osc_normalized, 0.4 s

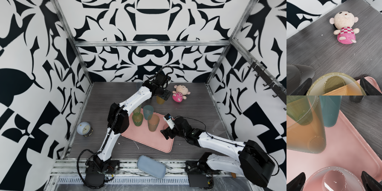R 232 -102 83, 54 46 -70, 65 -76 0, 89. L 445 -86 201, 49 -43 -76, -65 -76 1, 81. Camera -146 61 896, 63 0 -78, 0 -100 0

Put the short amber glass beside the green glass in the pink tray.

[-0.017, -0.017, 0.073, 0.000, 0.000, 0.000, -1.00, -0.177, 0.218, 0.074, 0.007, -0.002, 0.037, -0.66]
